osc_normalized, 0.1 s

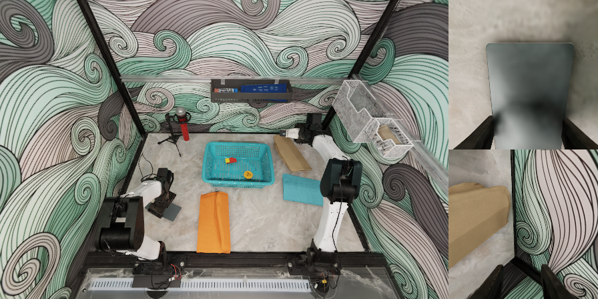R 599 -343 171, 77 0 -63, 63 1 77, 40. L 234 339 19, 6 20 -98, 92 -40 -2, 76. Camera -132 52 881, 65 0 -76, 0 -100 1

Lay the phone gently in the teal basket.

[0.000, 0.000, 0.000, 0.000, 0.000, 0.000, 0.12, 0.004, -0.002, -0.001, 0.000, -0.004, 0.000, 0.24]
